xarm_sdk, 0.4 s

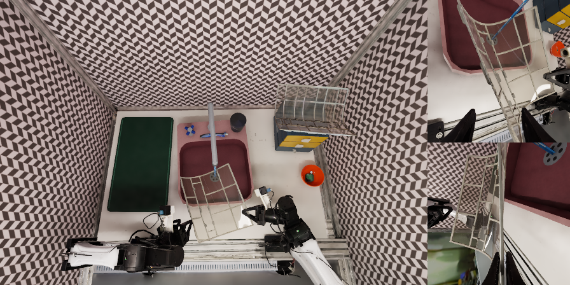R 134 -103 167, 16 92 -35, 24 -38 -89, 5. L 95 143 259, 55 -45 -71, -8 -87 49, 51. Camera 89 27 1150, 35 0 -94, -1 -100 0
right.set_servo_cartesian([134.5, -102.5, 166.8, -111.4, -16.2, -3.3])
right.set_gripper_position(43)
left.set_servo_cartesian([95.4, 142.8, 259.2, 145.3, -30.8, 14.2])
left.set_gripper_position(464)

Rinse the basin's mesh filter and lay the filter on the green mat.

right.set_servo_cartesian([151.8, -96.3, 184.5, -111.0, -14.8, -14.2])
right.set_gripper_position(0)
left.set_servo_cartesian([103.3, 137.3, 271.2, 140.1, -23.5, 28.5])
left.set_gripper_position(469)
